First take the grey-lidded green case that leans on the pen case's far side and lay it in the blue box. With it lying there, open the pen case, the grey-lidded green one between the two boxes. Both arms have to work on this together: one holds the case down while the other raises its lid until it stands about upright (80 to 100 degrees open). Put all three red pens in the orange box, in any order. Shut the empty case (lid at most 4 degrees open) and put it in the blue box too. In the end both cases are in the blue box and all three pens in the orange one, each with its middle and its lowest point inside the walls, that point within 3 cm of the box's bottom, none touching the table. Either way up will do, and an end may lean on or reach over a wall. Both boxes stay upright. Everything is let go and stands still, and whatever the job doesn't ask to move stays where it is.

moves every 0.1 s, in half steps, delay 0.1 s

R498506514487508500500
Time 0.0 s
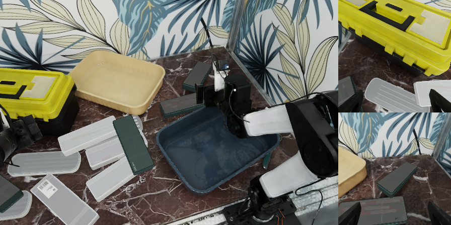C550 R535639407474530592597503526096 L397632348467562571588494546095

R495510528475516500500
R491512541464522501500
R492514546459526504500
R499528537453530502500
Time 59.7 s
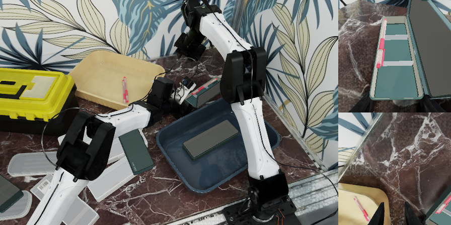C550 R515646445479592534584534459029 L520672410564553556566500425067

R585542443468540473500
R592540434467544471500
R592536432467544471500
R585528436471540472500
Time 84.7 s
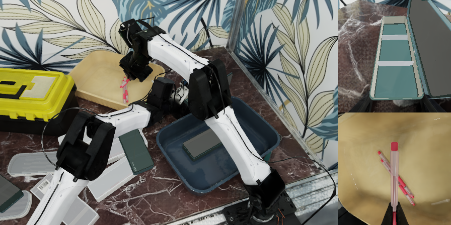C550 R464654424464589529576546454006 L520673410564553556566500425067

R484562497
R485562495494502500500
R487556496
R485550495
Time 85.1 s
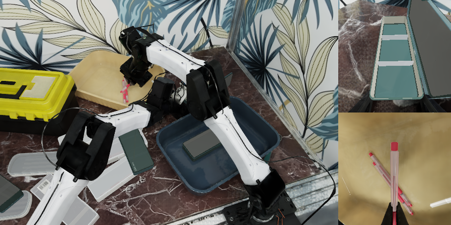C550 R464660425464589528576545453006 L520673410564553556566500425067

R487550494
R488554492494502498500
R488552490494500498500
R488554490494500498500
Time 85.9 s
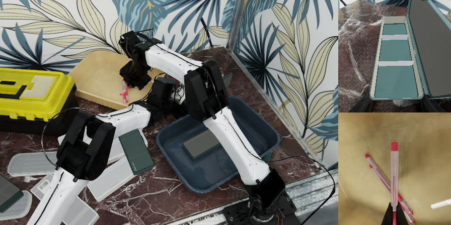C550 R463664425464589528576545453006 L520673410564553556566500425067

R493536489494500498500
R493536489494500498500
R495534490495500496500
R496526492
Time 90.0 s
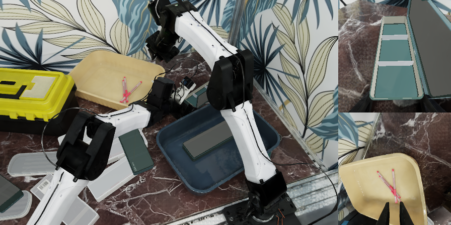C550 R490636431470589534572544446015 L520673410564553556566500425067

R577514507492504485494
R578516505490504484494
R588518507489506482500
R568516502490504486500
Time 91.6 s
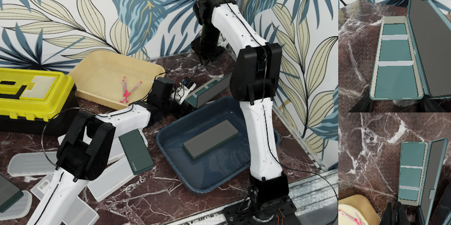C550 R535641430502598519568513427009 L520673410564553556566500425067

R559514451485506487500
R558514441484502491500
R564514428483500493500
R551506451489500495500
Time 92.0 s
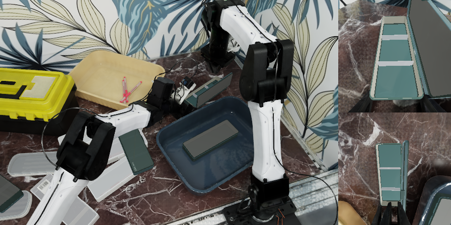C550 R544642421508599511565503424009 L520673410564553556566500425067

R534528471497498497500
R519550485500496500500
R516566484
R509548497
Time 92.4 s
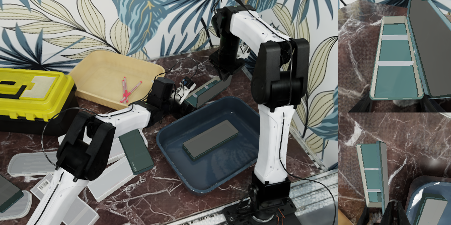C550 R550645414509599509565501424009 L520673410564553556566500425067

R503536509503498503500
R500532508505498504500
R499534502
R500534500499500504500
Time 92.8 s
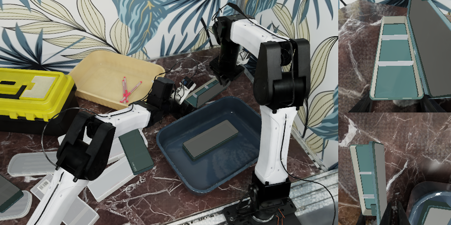C550 R551650415509599512566503425009 L520673410564553556566500425067

R499530502
R500530500498500506500
R499532496
R499532496
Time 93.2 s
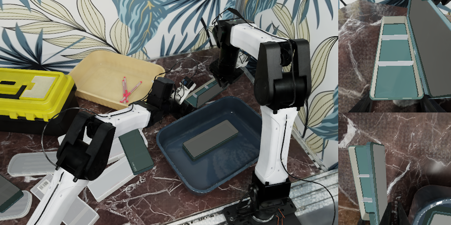C550 R551654415508599514565505425009 L520673410564553556566500425067

R497524497
R497518497
R500516494
R499516489
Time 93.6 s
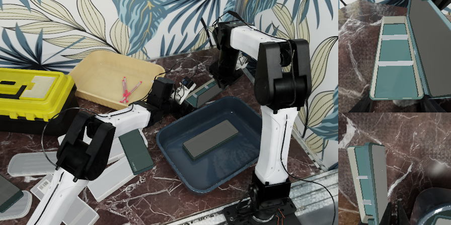C550 R551655416507599515565507425009 L520673410564553556566500425067

R499516489495498503500
R501516490
R502510494
hold
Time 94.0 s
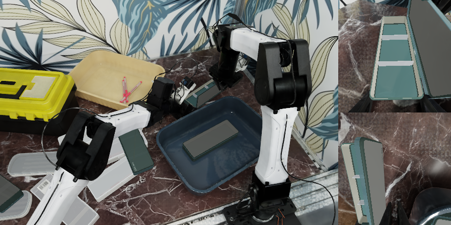C550 R551657415506599513566506425009 L520673410564553556566500425067

hold
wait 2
R486498517
R473496532
R461496544499502497500
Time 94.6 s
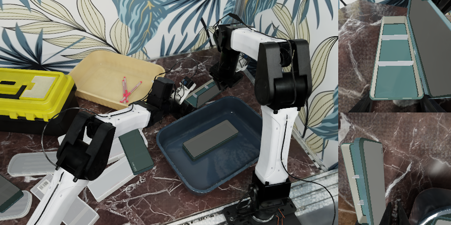C550 R551656416505599514566507425009 L520673410564553556566500425067

R457510545493502496500
R453530536487502494500
R457538531485502493500
R465550525486504491500
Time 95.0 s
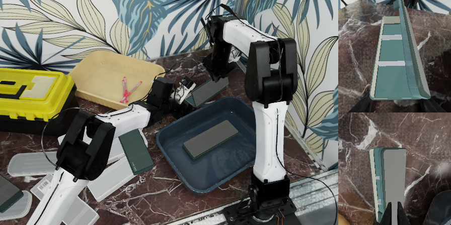C550 R544654425505599516566509426009 L520673410564553556566500425067

R471560518487504490500
R480570511487504490500
R486578504487504490500
R492582500488504490500
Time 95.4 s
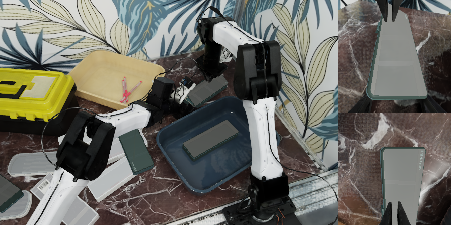C550 R540660430506599512566505425009 L520673410564553556566500425067

R494584498492502491500
R496566499494502492500
R497552495494502492500
R497546495494502492500
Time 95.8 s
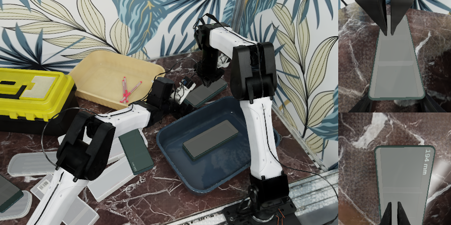C550 R539666430507599510566503425009 L520673410564553556566500425067

R497546495494502494500
R500508492494502494515
R503470490494502494515
R509468484494502494534
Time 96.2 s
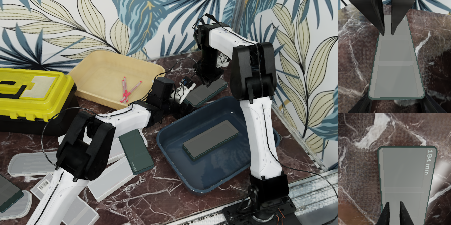C550 R539666430507599511566503425019 L520673410564553556566500425067

R513468479494502494526
R513484477494502494540
R512486481495502494530
R511484485497502495517
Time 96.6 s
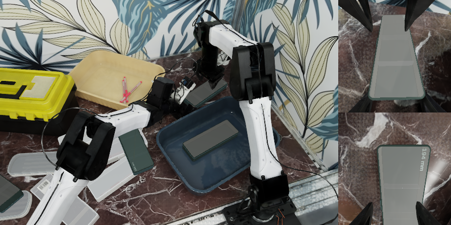C550 R539664429508599509566501425069 L520673410564553556566500425067

R510482488
R509480490
R509478490
R507480492
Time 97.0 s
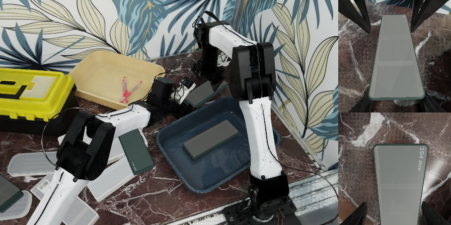C550 R540664429509599508566500425078 L520673410564553556566500425067

R506494495
R503510497
R500526500
R498524506
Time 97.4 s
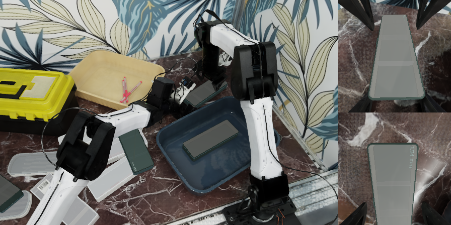C550 R541663426511599506566498425078 L520673410564553556566500425067

R496520511
R496522511
R497526510
R497526510
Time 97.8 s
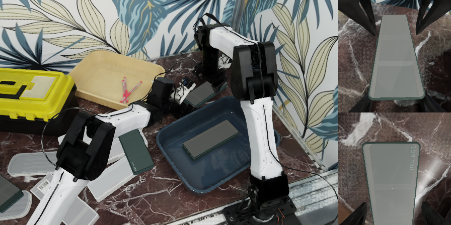C550 R541666426511599507566498425078 L520673410564553556566500425067

R496526511
R496522511
R497518510
R497516510
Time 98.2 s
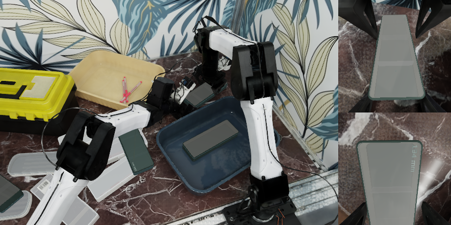C550 R541667426511599507566498425078 L520673410564553556566500425067

R496514507
R496512507
R498512506
R498512506
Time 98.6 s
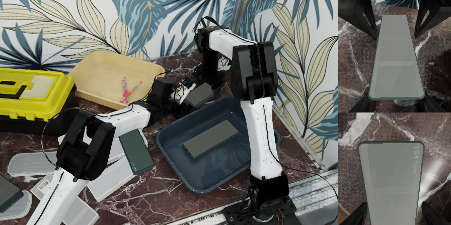C550 R541668427511599507566499425078 L520673410564553556566500425067

R499512504
R498512499
R501512498
R499512497
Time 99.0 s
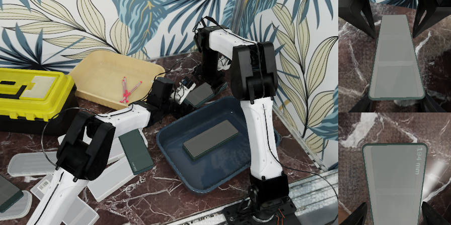C550 R541668428510599509566500425078 L520673410564553556566500425067

R501512498
R501512496
R499510497
R499506497
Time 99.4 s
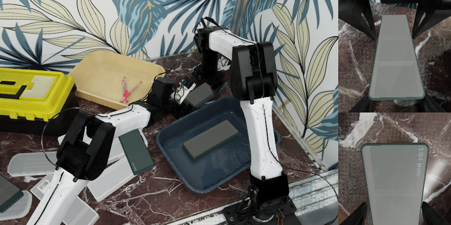C550 R541668427510599508566499425078 L520673410564553556566500425067

hold
hold
hold
hold
R500500500500500500480 L500500500500500500514
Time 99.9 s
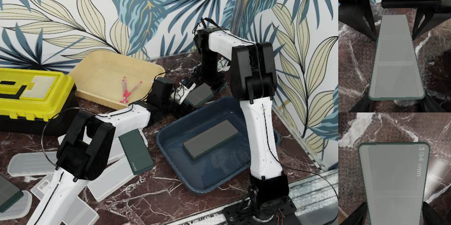C550 R541669427511599508566499425078 L520673410564553556566500425067

R500500500500500500480 L500500500500500500506
R500500500500500500488
R500500500500500500492
R500500500500500500492
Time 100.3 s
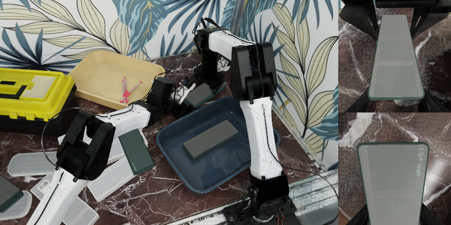C550 R541669427511599508566499425066 L520673410563553556566500425074

R500500500500500500492
hold
R511494512
R523488522
R524464524
R523444520
R517446512 L501500498498500499474
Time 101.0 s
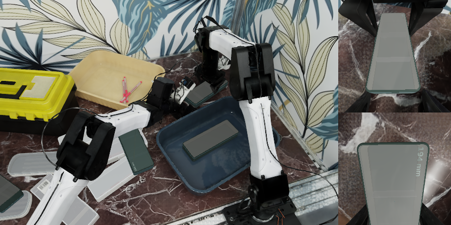C550 R542668430511599508565499424066 L520673410563553556566500425074

R509462499 L503500499498500499475
R505486489496496499490 L503500499498500499487
R505492489
R504492493
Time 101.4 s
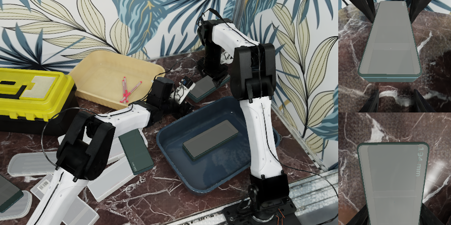C550 R543663432510599509565500424066 L520673410563553557567500426049

R504492495
R504490495 L494472494
R503490499 L485444487
R502490501 L479418481
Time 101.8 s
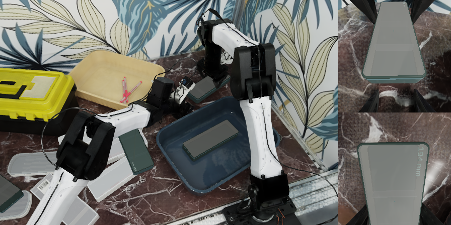C550 R543663431511599508566499425066 L519673410563553556567500426049

R502454501504500501490 L465382466
R501420503508500502490 L453346464508500496500
R501422504510502503490 L464352482515500492500
R500400506516502503490 L455336484523498488500
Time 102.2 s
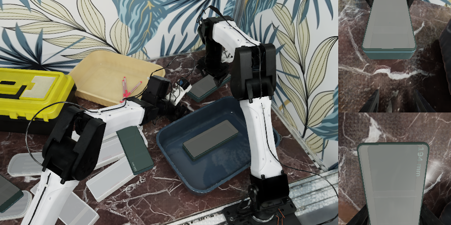C550 R543660430511599508566499425066 L514668402560562550567495426049

R503384499518502503490 L440344471523496488500
R501398503518502503490 L450382472519496491500
R501418504516502503490 L475394499522498490500
R502450501510502501490 L498410518524500489500
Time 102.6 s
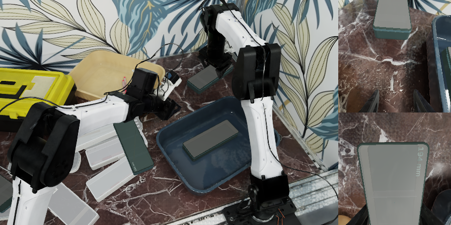C550 R543648431509599513566503425066 L505655395560561552568495427049

R501474503506502502490 L505430516521502492500
R501478504506502502490 L505432516521502492500
R500478506508502502490 L505432518521500492500
R500478508508502502490 L503434516521500492500
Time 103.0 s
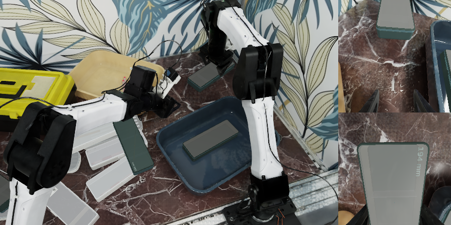C550 R544646430509599513566504425066 L505654396560560552568495427049

R500482506508500502490 L503438516519500491500
R499484504506500502490 L503452511514500494500
R499488502 L500478506509500499500
L499504504
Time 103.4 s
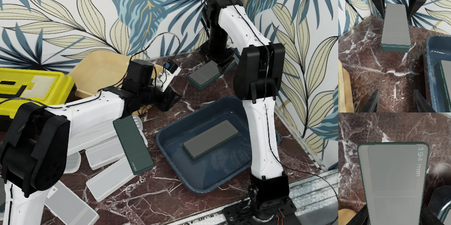C550 R544644430509598515566506425066 L506644398563553557568499427049

R499504502 L497516501
R497506501 L496516499
R497506501 L498516499
R497506501 L498516499
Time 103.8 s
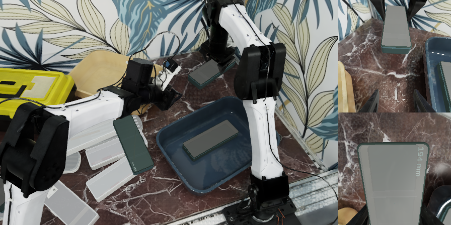C550 R544643430509598516566506425066 L506643398563552558568500427049

R499506502 L498516499
R499506502 L498516499
R499506502 L498514499
R499506502 L498514499
R499506502 L499514497
R497506501 L499514497
R499506502 L499514497
R499506502 L501512498
R499506502 L500508500
R498506499 L500508500
R498506499 L500508500
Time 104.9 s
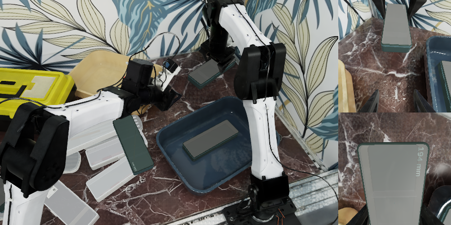C550 R544643431509598516566507425066 L505644398562552558568500427049

R500508500 L500508500
R499508497
R501506498
R501506498
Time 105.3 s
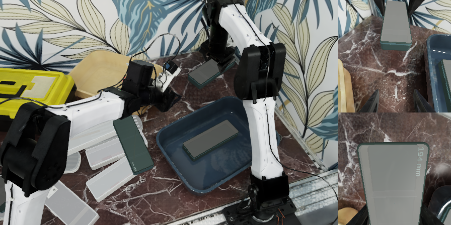C550 R544643431508598516566507425066 L505645398562553558568500427049

R501504498 L500496500
R501504498
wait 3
R499502470498502499490 L478486483499494497500
R495502442498504499490 L456476467499490497500
R492492418498506499490 L435460453499484497500
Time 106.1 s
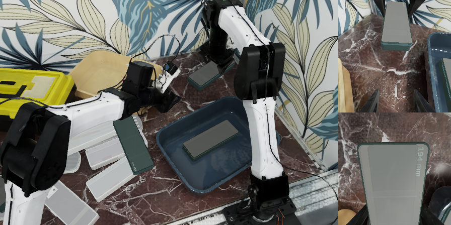C550 R544647428509599512566503425066 L504649396561556556569499427049

R489456446512506502490 L450426472508484494500
R482438457520506504490 L451398476516482490500
R481448448518506503490 L448404473514480490500
R486466424510508501490 L435424459509478492500
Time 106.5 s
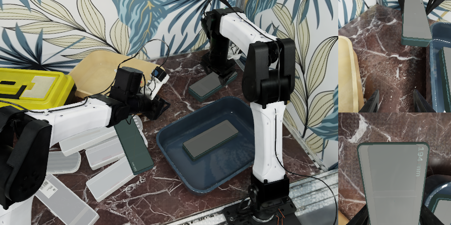C550 R544647417510599509564501423066 L495646389556558559573498432049

R487470440508506500490 L448434473509480492500
R489468442510508501490 L448434473509480492500
R489468440510508501490 L443434468509478492500
R491472422506508500490 L432434456507476492500
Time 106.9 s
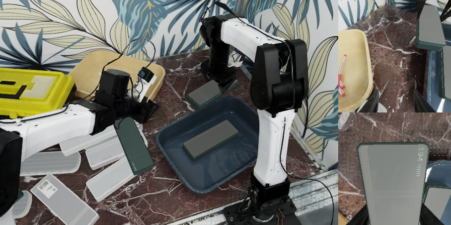C550 R543647406510599508562500421066 L486642382551558563579498438049

R490470438506508500490 L447436469509480492500
R492472439508508500490 L445436468509480492500
R494476431506508500490 L440446463504480493500
R494480412504508499490 L429454451502476494500
